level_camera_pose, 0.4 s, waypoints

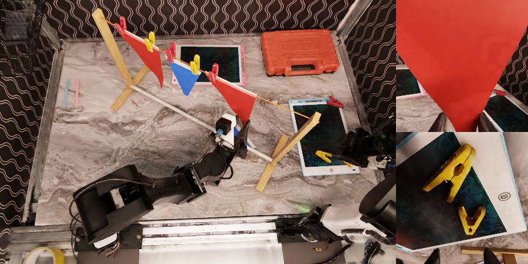R 438 797 251, -30 94 18, -45 3 -89, 42. L 119 678 297, 51 -2 86, 82 -28 -49, 32. Camera 866, -1 93 37, 100 1 0
R609699313470594518455503411042 L530669324551498586582472451032

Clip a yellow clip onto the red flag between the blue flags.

R609711310469594515455500411042 L530669324551499586583472451026
